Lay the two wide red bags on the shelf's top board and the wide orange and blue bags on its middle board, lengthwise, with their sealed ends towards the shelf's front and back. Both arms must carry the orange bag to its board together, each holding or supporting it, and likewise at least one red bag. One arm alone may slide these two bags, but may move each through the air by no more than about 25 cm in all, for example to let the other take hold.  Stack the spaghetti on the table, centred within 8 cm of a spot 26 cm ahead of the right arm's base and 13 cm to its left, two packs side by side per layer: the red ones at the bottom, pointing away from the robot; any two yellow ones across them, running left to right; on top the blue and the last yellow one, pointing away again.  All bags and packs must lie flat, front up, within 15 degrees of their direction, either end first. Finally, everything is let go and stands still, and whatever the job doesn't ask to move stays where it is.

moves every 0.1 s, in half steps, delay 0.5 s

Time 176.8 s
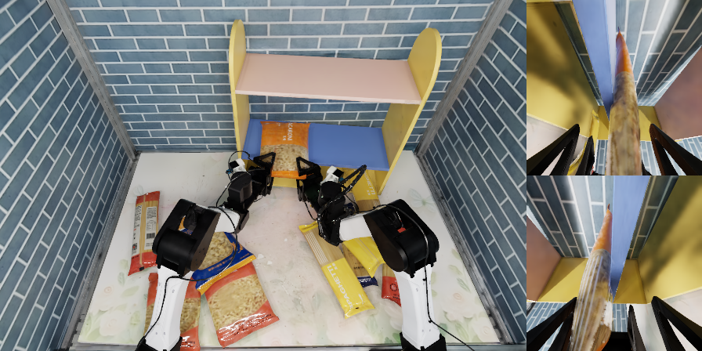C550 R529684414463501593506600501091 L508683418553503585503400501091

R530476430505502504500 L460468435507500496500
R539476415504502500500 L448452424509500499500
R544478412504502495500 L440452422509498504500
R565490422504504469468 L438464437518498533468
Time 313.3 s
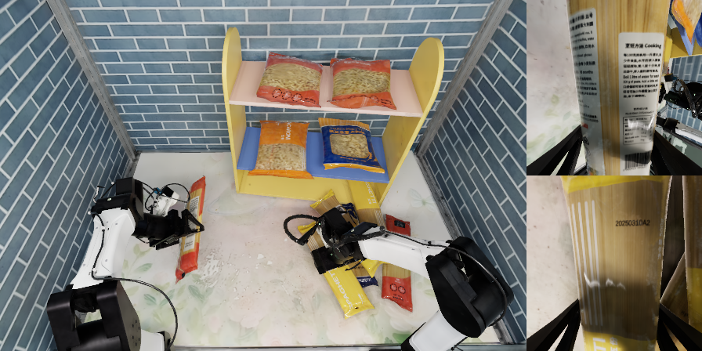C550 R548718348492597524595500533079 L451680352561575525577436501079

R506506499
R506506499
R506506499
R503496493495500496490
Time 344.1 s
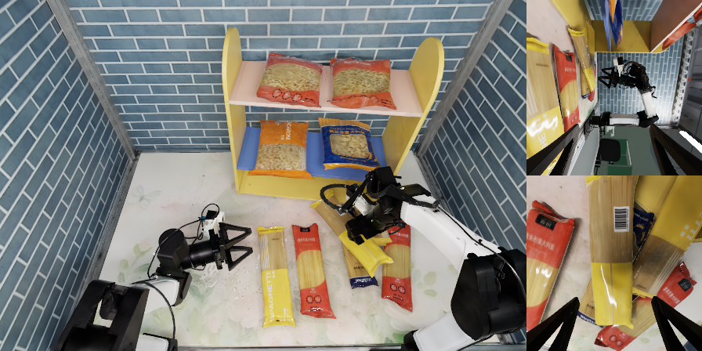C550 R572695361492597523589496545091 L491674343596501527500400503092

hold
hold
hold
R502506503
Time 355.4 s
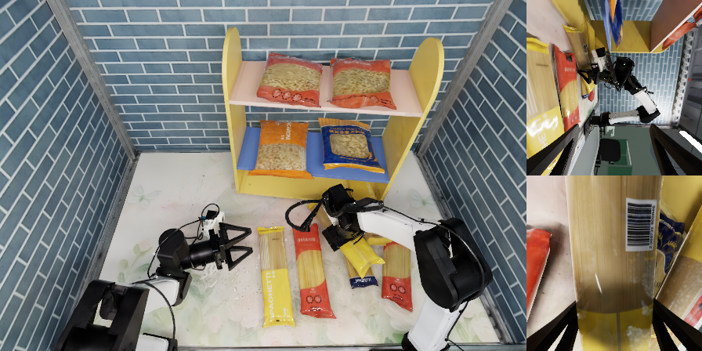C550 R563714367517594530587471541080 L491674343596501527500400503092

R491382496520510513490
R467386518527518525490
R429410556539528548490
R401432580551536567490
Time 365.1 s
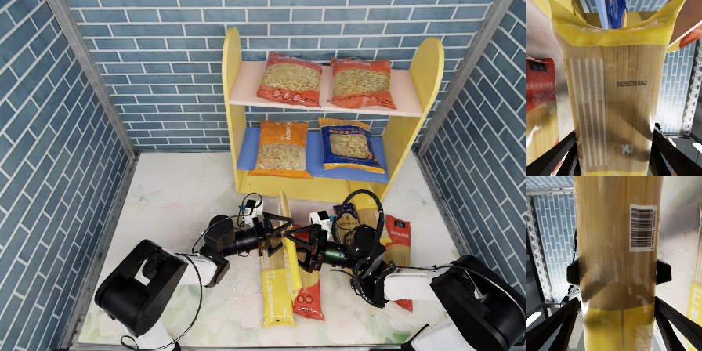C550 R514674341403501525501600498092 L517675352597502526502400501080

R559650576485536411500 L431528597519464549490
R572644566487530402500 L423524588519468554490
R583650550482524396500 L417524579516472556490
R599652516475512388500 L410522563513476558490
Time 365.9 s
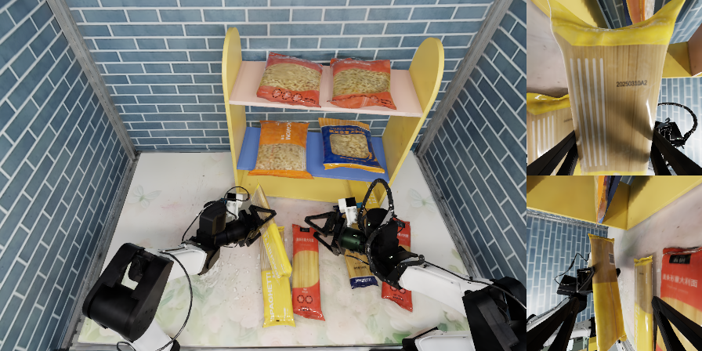C550 R533683359421533551540592503092 L502688368582532548535406502079

R631576419450466390500 L393506503497498563490
R618556417451466406500 L391504488491502562490
R607542417449468418500 L391504476487506562490
R583538421455476439500 L391500461481510561490
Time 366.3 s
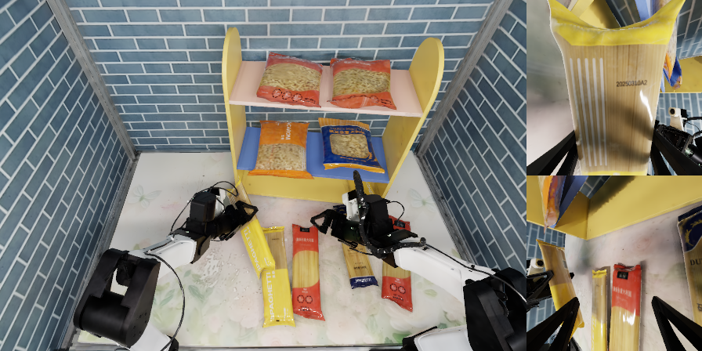C550 R545695365448567553578562499092 L486694375563552557561421505079

R562534429460482454500 L391500450477514561490
R546536434465488470500 L392494433470518558490
R534534441468492480500 L394492420467520556490
R526532446472496485500 L399484410463522551490
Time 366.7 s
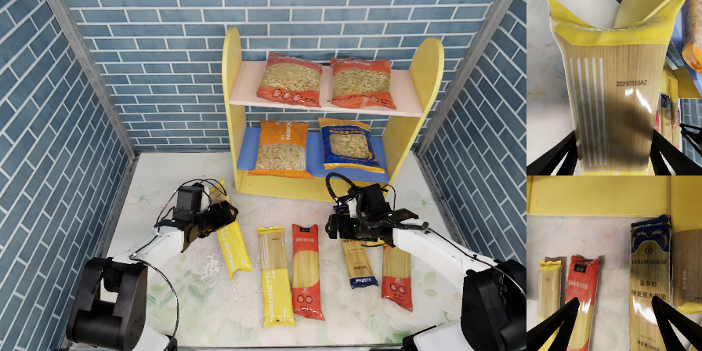C550 R559699364478588542598521506092 L469697375543570557581442509079

R523528450474498488500 L404480402460522549490
R520528452474498488500 L416476406463520542490
R520528452475498490500 L425474413464518537490
R518526456476500491500 L445478426470514528490
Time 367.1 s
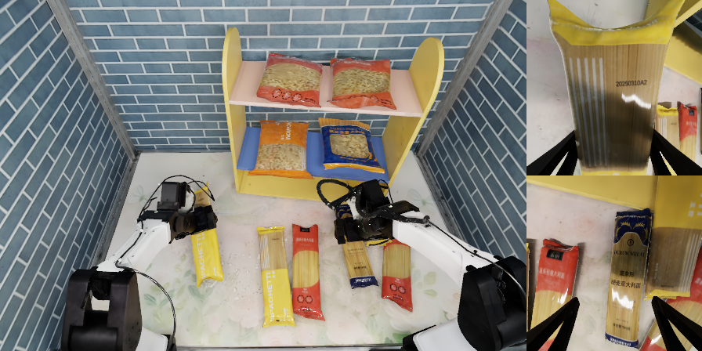C550 R565699361492593535599504513092 L452697370524584549594468510079

R515518463481500493500 L459482441475510520490
R512514469485500495500 L477490455480506513490
R508508479491500496500 L486494466484504508490
R503506486494500499500 L493494474485502507490
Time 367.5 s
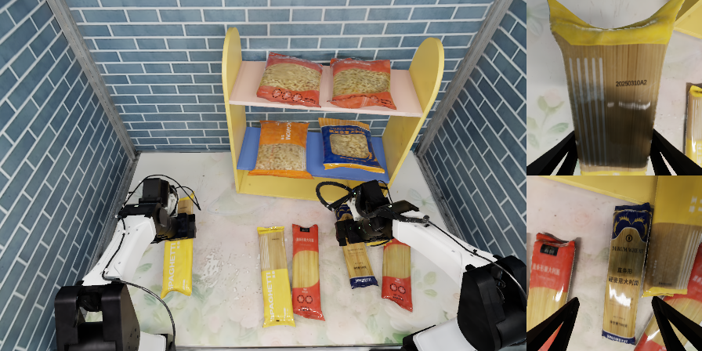C550 R566700359494594532599502514092 L437693360508593536599489505079

R502504492 L495494477487500506490
R501502497 L494494478487500506490
L495494480489500505490
L497496480489500505490
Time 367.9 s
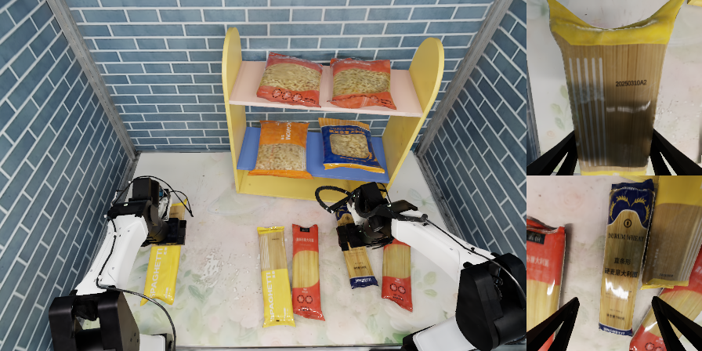C550 R567702356496597526599500514092 L432691355502595530600498501079

L497502480489500502490
L499506484491500501490
L500506488493500500490
L501504494
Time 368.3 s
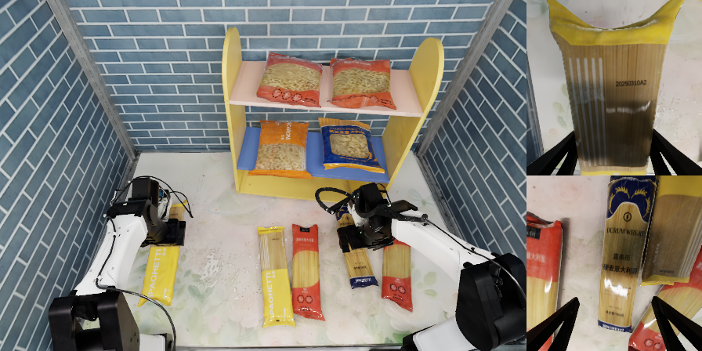C550 R568703354497597524599500514092 L431691354501596529600499500079

hold
hold
hold
hold
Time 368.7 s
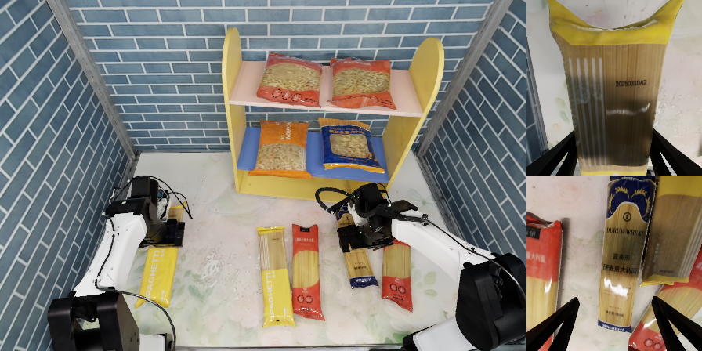C550 R568703354497597524599500514092 L431690352500597526600500500079

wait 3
R500504500501506502500
R504510500503512501500
R506524501504516502500
R506532506507520503500
R505544511508518502500
R504552518507516500500
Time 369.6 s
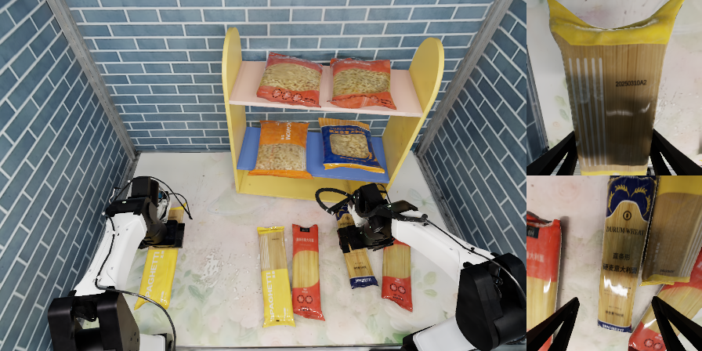C550 R568703354497597524599499514092 L431690351500597524600500500079

R504554518504512500500
R504556518502508499500
R505542516501506497500
R503532512
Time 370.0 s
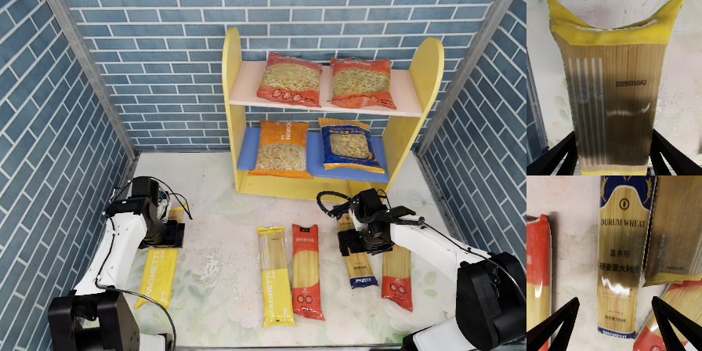C550 R569708353497597524600501508092 L431690351500597524600500500079

R502518511
R504512507
R504510502499502498492
R503508498497502499492
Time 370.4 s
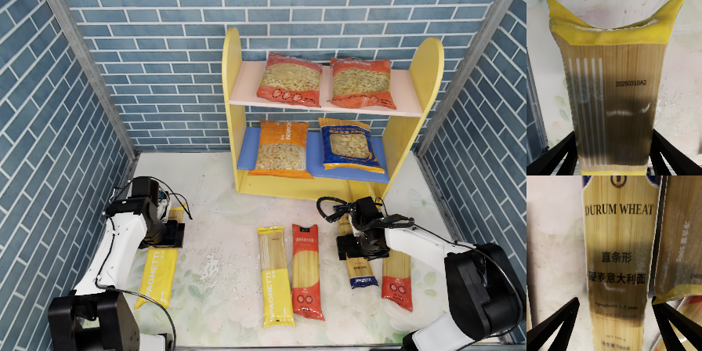C550 R569716353499597523600501504092 L431690351500597524600500500079

R502506496496502498484
R500506496496502498484
R500504496497502499484
R500504496497500499484
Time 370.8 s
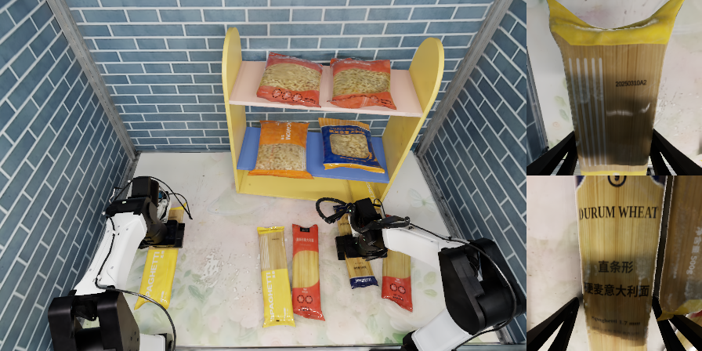C550 R569718355499597525600500504090 L431690352500597524600500500079

R501504494496502498484
R500504496496500498492
R500504496496500498492
R500504496496500498492
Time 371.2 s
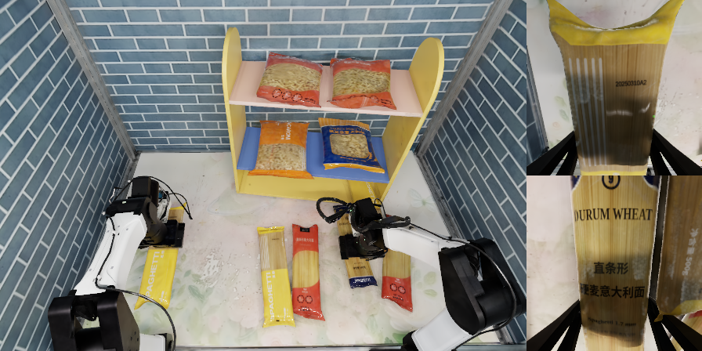C550 R570718355499597525600500503075 L431690352500597524600500500079

R500504496
R500504496
R501504494
R501504494
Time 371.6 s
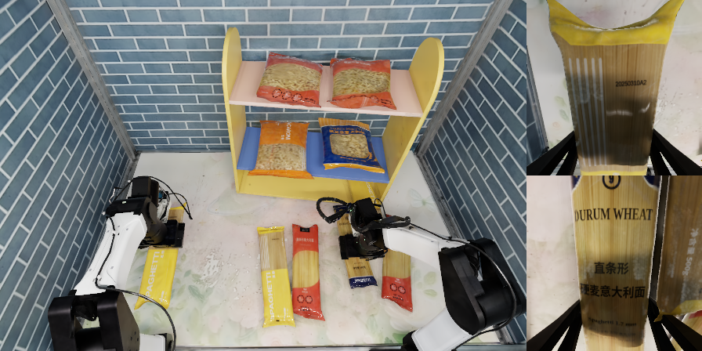C550 R570718355499597525600500503075 L431690352500597524600500500079

R502504496
R502504496
R502504496
R502504496
R502504496
R504492491494502499490
R506482487493502497490
R501456483493504497490
R494430478493504497490
R463416478499510498490
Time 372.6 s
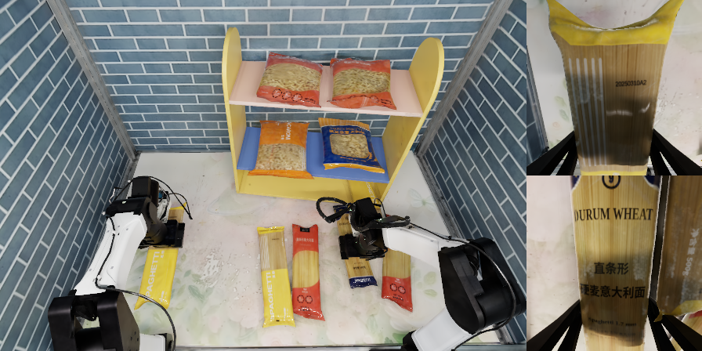C550 R570718355499597525600500503075 L431690352500597524600500500079

R433408483508514502490
R391418480517514504490
R362426487524516509490
R346436487525516510490
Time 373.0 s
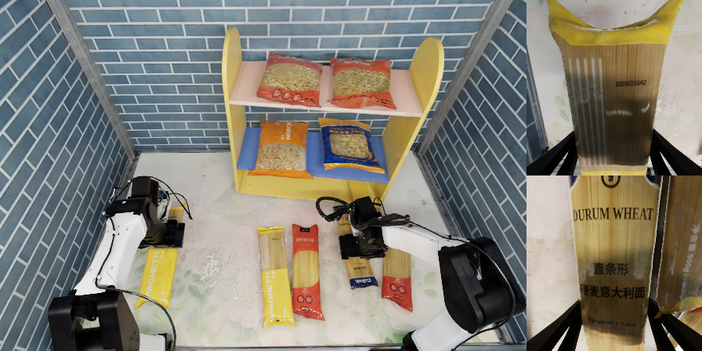C550 R570717354500598521600499502075 L431690352500597524600500500079

R341446486523516511490
R344458484520516509490
R343462478517514508490
R346460476516514507490
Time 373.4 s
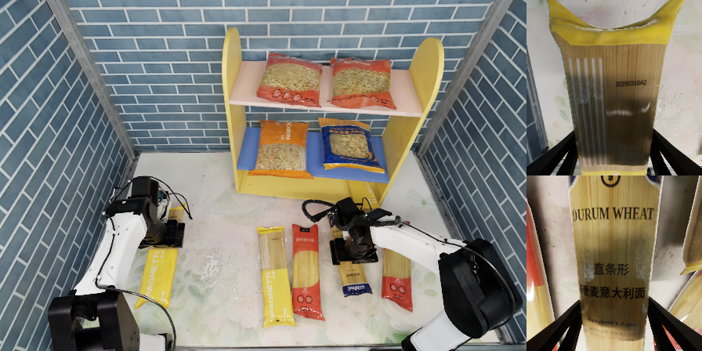C550 R560712345506599513600494501075 L431690352500597524600500500080

R346456476517512508490
R348456474516512507490
R348458467513508506490
R342462469514506510490
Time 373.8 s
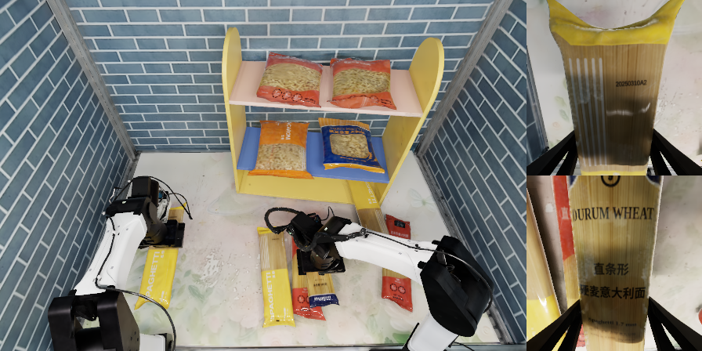C550 R535709338506599516600494501075 L431690352500597524600500500080

R342460473516504514490
R376474483516504514490
R405486491515504509490
R450504503514504508490
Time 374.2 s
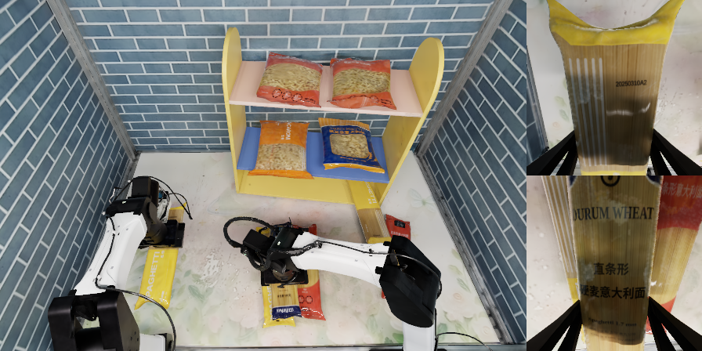C550 R510709331507598518600492500075 L431690352500597524600500500080

R470512516515504509490
R488506522515504512490
R492502521515502512490
R495496515511502510490
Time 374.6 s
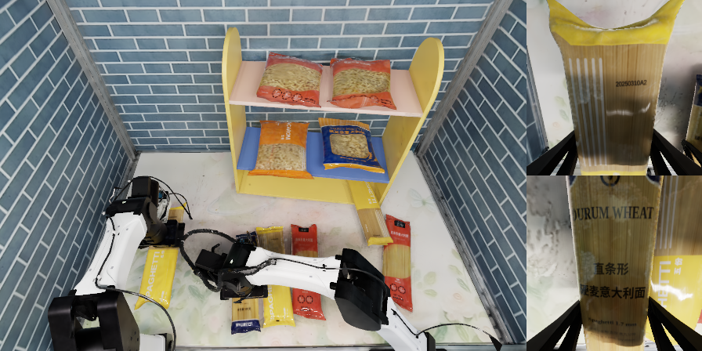C550 R485711324504598519600496501075 L431690352500597524600500500080

R496498512509500506490
R497496514508500505490
R498496513508500505490
R499496510508500505490
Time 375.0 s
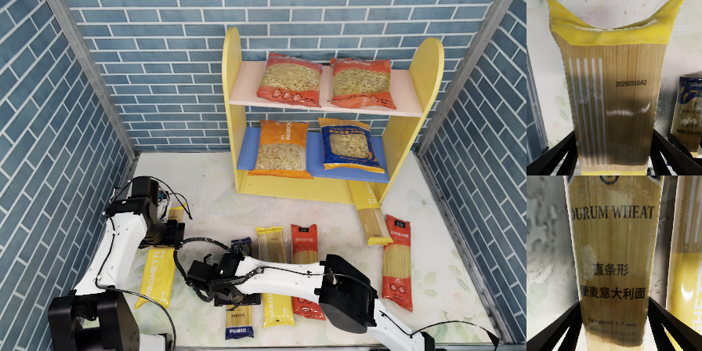C550 R482718324505598521600495500075 L431690352500597524600500500080

R499496510508500505490
R499496510508500505490
R499496510507500503490
R499496510507500503490
R499496510507500503490
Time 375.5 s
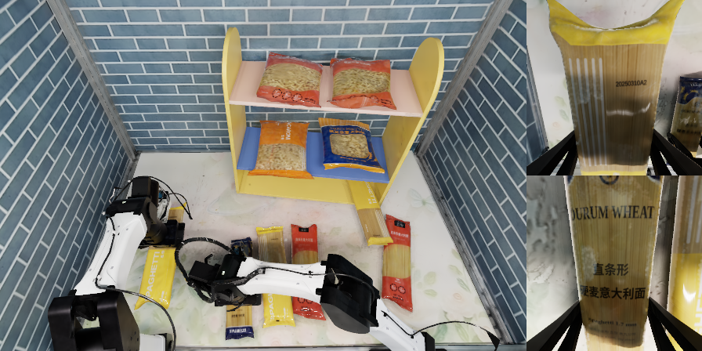C550 R482718324504598521600496500074 L431690352500597524600500500080

R497496511507500503490
R499496510507500503490
R498496508507500503514
R498496508507500503514
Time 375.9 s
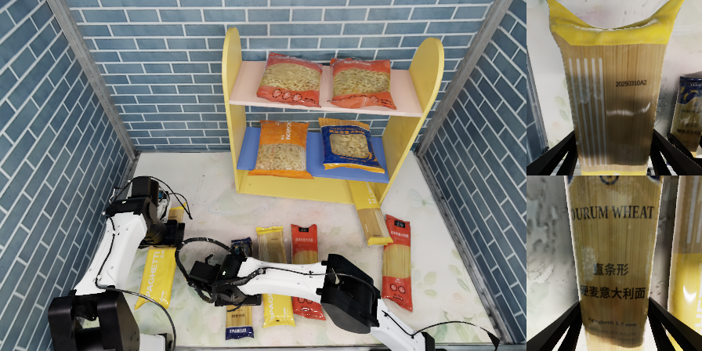C550 R482718324503598522600496500074 L431690352500597524600500500080

R499496506507500503511
R500494500
R502488496
R504482495502500503500
R504464495503500508500
R504444495502500511500
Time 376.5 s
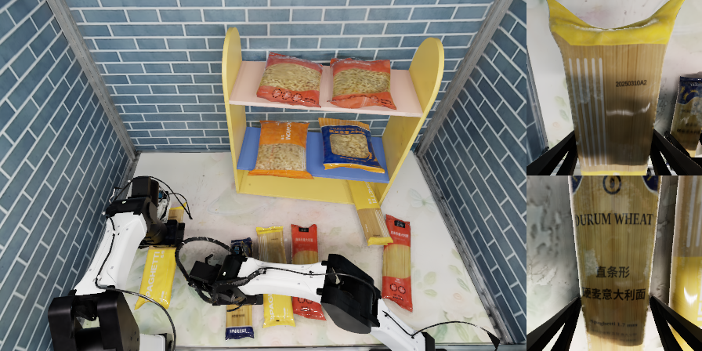C550 R481718325503597524600497500087 L431690352500597524600500500080

R502418496505500516500
R496396498506500522500
R508388502506502525500
R520394506506504525500
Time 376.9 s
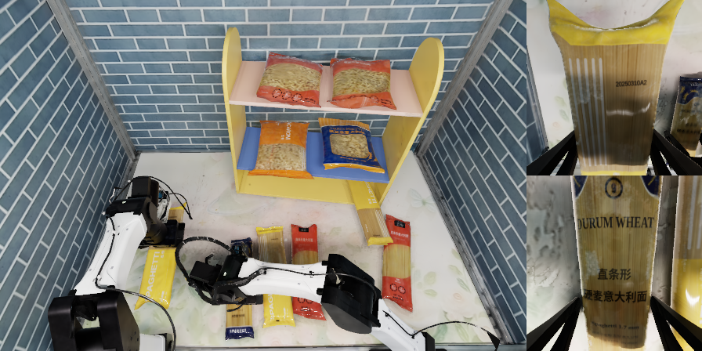C550 R481718325502597525600498500087 L431690352500597524600500500080

R562422513504506518500
R594444519504508514500
R631462529501512509500
R648466533500512507500
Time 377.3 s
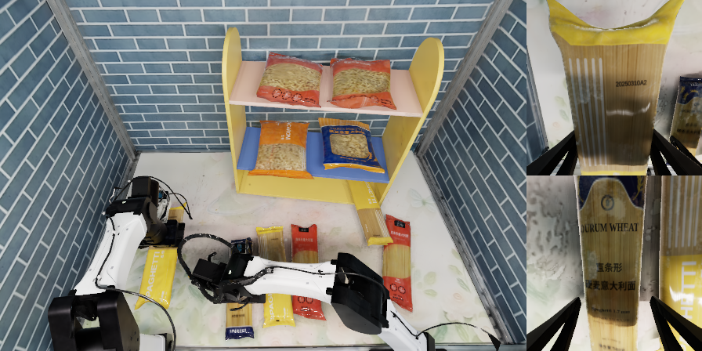C550 R482712325498596526600502500088 L431690352500597524600500500080

R650468534500510507500
R652472528499506506500
R648476526499504506500
R650480525498502504500
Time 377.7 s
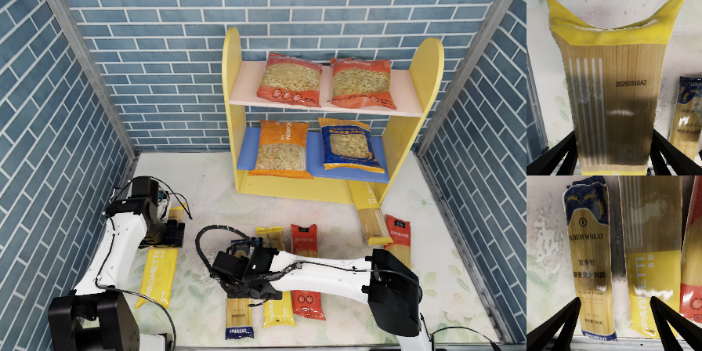C550 R496705325496596527600505496088 L431690352500597524600500500080

R650484525498500504500
R650486525498498504500
R649488523498496504500
R647490524497494502500
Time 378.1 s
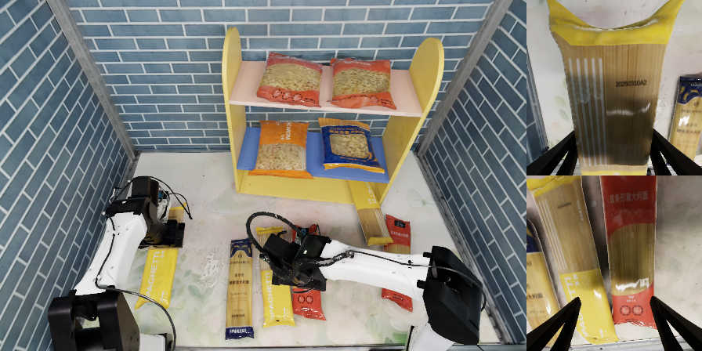C550 R525703331503596527599502485088 L431690352500597524600500500080

R646492527499494503500
R644494528499494503500
R633496528502496503500
R618496531505498504500
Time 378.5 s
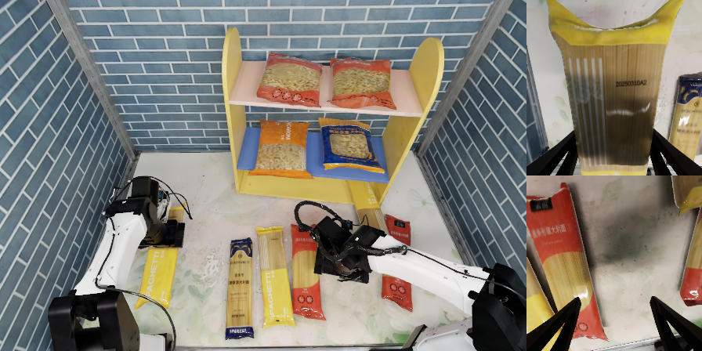C550 R554702335507597525597499475088 L431690352500597524600500500080

R581498525506496506500
R553500521506494506500
R518500517504490507500
R496496517507488507500
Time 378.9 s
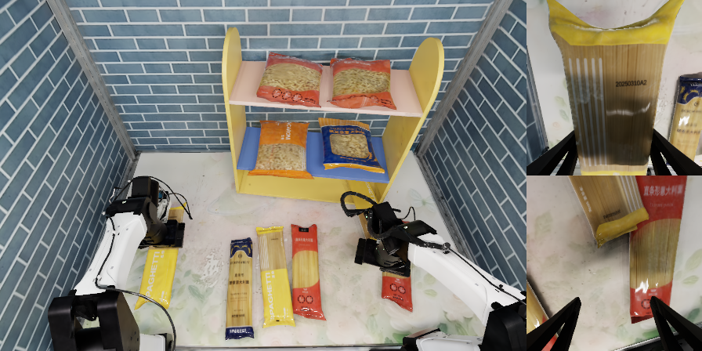C550 R582703339511597520594496465088 L431690352500597524600500500080

R489494516507490507500
R488492515507492507500
R490492514507494507500
R490492514507494507500
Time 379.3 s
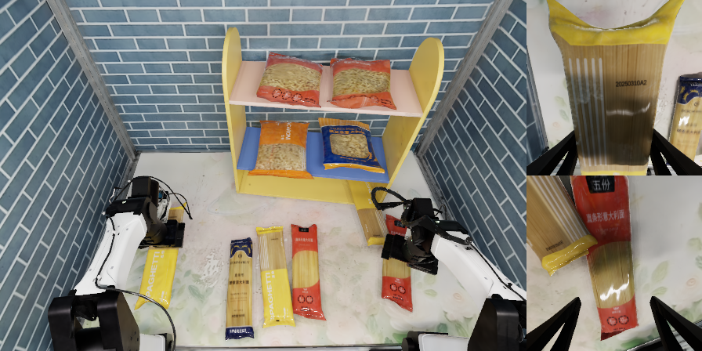C550 R599703341513597519591495459088 L431690352500597524600500500080

R493492511506496506500
R495492510505498504500
R497494507
R499494506
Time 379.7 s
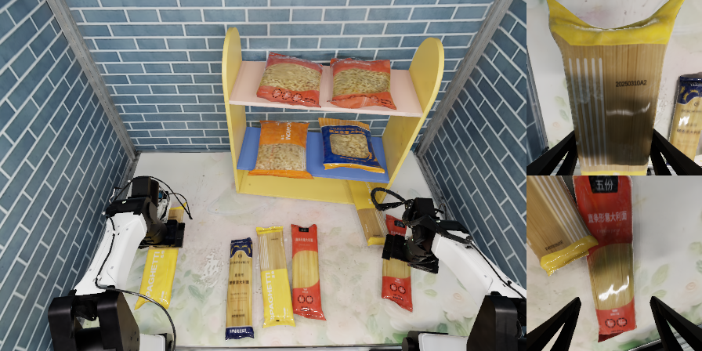C550 R599704341512597519593496462088 L431690352500597524600500500080

R500494504
R500494504
R502494503
R502494503
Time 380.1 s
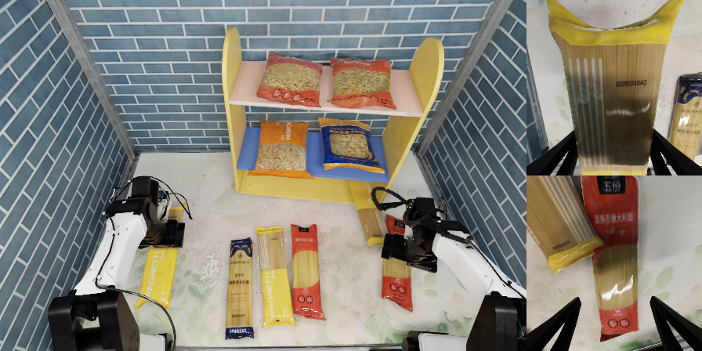C550 R598704342509597520593499464088 L431690352500597524600500500080

R502494503
R500494504
R501496502
hold
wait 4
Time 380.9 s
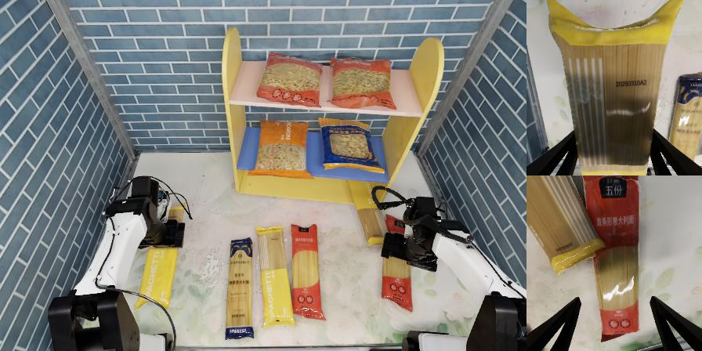C550 R598703343509597521593499464088 L431690352500597524600500500080

R502506503502498499500
R504512510504494500500
R507526519506492499500
R510544524506490499500
R510566520502492499500
R508582514497494499500
R504580507494496501500
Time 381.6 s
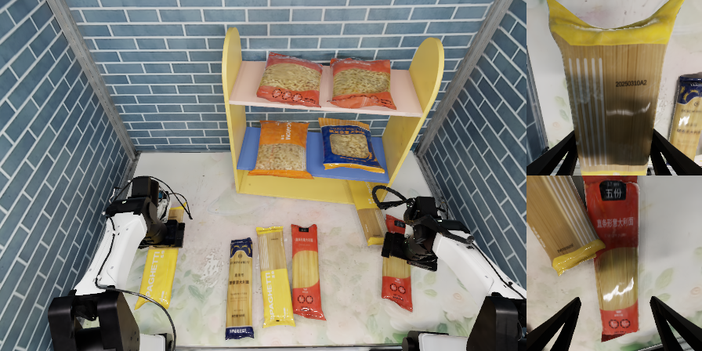C550 R598703343509597522593500464088 L431690352500597524600500500080

R502574503494496501500
R500558500494496501500
R499550494494498501500
R496538490494498501500
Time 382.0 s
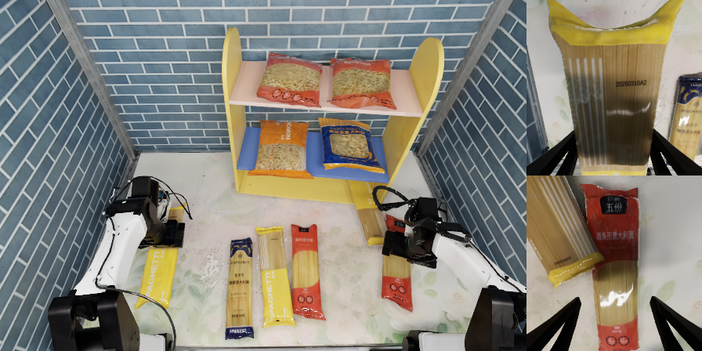C550 R600707347510596526594500466088 L431690352500597524600500500080

R497530488494498501500
R497526483494498501492
R496524482494498501492
R496522482491498501484
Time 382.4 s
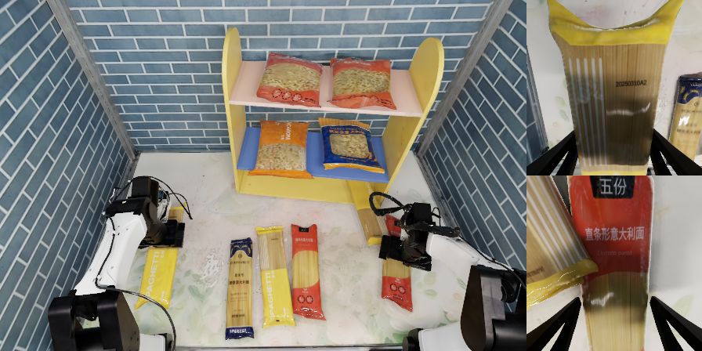C550 R601715348509596525594499467088 L431690352500597524600500500080

R493520481492498503484
R493520481492498503484
R493522481491498501484
R493524481491498501484
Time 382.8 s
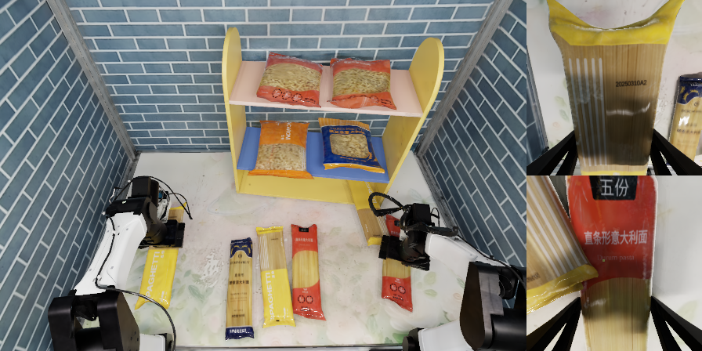C550 R601716349509596526594500467083 L431690352500597524600500500080

R491526482489498502484
R490530480489498502484
R488532481489498502484
R488532481489498502492
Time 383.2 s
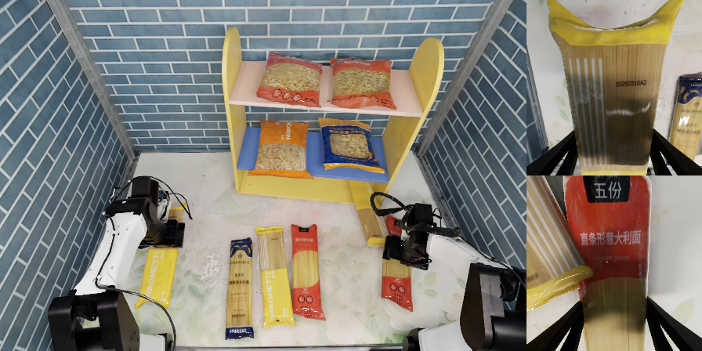C550 R602716349509596526594500466069 L431690352500597524600500500080

R488532481489496502492
R488532481489496502492
R488532481488496503490
R489532483488496503528
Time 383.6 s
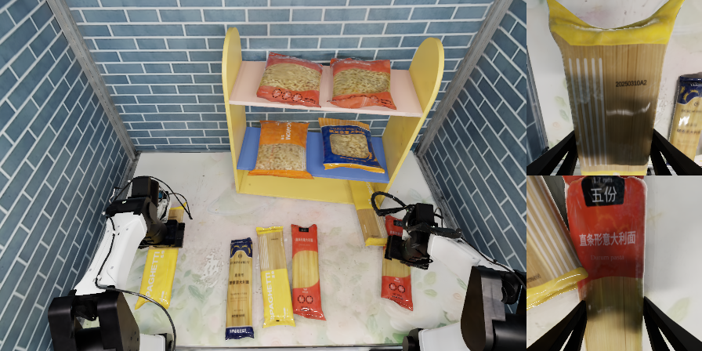C550 R602715349510596527594500466065 L431690352500597524600500500080

R489530483489498502528
R491526482488498503518
R493512485491496501500
R495504492494498501500
